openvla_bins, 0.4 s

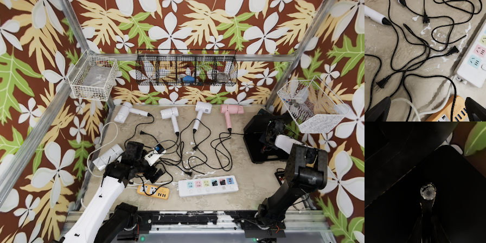R 516 116 978, 34 16 93, 80 47 -38, 14. L -117 205 770, 48 17 86, 65 59 -48, 95. Camera 887, 0 -62 -78

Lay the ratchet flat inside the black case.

128 128 128 128 127 127 0 128 128 128 128 128 128 255
